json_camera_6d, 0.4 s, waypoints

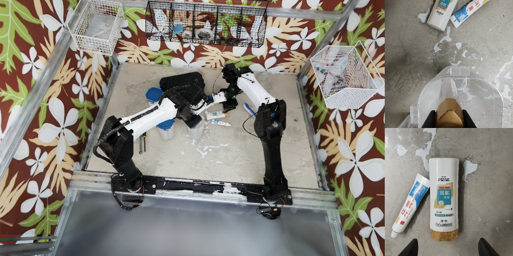R 158 -110 1041, -22 48 85, -23 -87 43, 60. L 7 -35 926, 25 22 94, 61 72 -33, 25. Camera 944, 2 -47 -88
{"right": {"position": [0.158, -0.110, 1.041], "rotation": [-0.948, 0.097, -0.304, -0.228, -0.871, 0.435], "gripper": 0.060}, "left": {"position": [0.007, -0.035, 0.926], "rotation": [0.753, -0.656, -0.046, 0.610, 0.723, -0.325], "gripper": 0.025}}

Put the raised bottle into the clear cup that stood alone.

{"right": {"position": [0.161, -0.083, 1.088], "rotation": [-0.949, 0.098, -0.301, -0.227, -0.872, 0.434], "gripper": 0.062}, "left": {"position": [0.007, -0.034, 0.934], "rotation": [0.745, -0.662, -0.078, 0.611, 0.725, -0.318], "gripper": 0.021}}
